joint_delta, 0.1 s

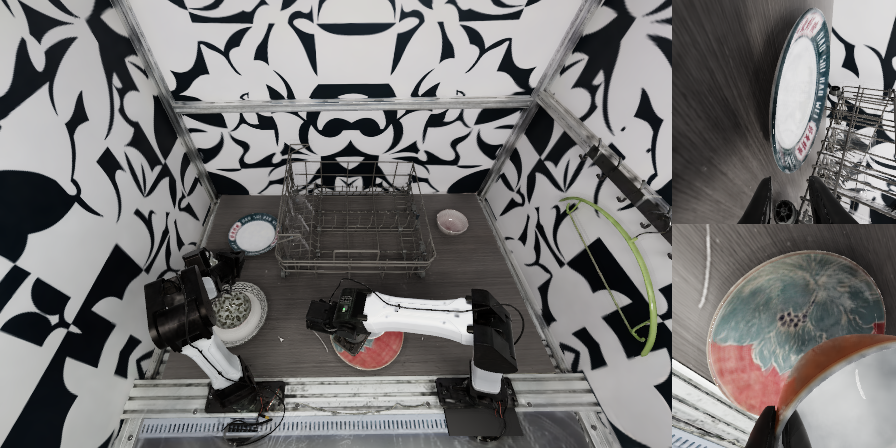R joints 75 108 89 -75 13 22, 127 8 110, 20 -14 -97, 77 -59 24, 4. L joints 28 102 40 25 39 -65, 406 385 55, 81 -31 -50, 48 -15 87, 24. Camera -120 67 885, 63 -1 -78, -2 -100 0

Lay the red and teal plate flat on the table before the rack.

R500500500500500500496 L503503500500462495501
